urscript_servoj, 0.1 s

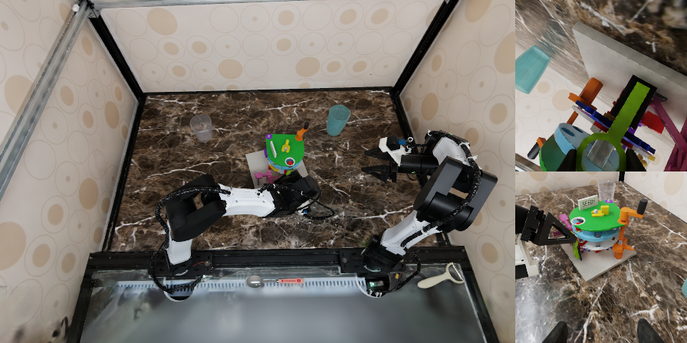R joints -31 96 64 -82 -65 -117, 274 -294 179, 33 87 -38, 94 -35 0, 58. L joints -67 109 62 -3 -44 103, 276 -62 95, 82 -17 -55, -17 84 -52, 38. Camera -150 43 923, 47 1 -88, -2 -100 -2
servoj([-0.5433, 1.6728, 1.1095, -1.4287, -1.1423, -2.0389]) # right
rq_move(97) # right
servoj([-1.1615, 1.9013, 1.0864, -0.0491, -0.7614, 1.7897]) # left
rq_move(152) # left

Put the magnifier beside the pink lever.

rq_move(95) # right
servoj([-1.1642, 1.9124, 1.0658, -0.0176, -0.7610, 1.7987]) # left
rq_move(119) # left
